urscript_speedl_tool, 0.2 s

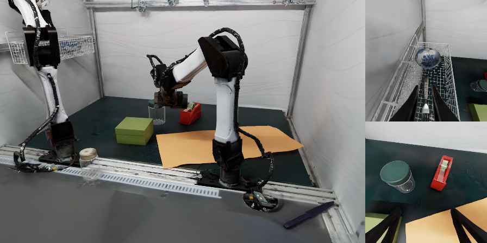R -47 364 1047, 5 61 79, 100 0 -7, 94. L -576 45 1151, 9 50 86, 99 4 -12, 28. Camera 495, 0 39 92, 100 0 0

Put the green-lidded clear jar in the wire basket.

speedl(in_tool([0.000, 0.000, 0.000, 0.00, 0.00, 0.00]), a=5) # right
rq_move(0) # right
speedl(in_tool([0.041, 0.221, 0.004, -0.26, 0.05, 0.42]), a=5) # left
rq_move(180) # left
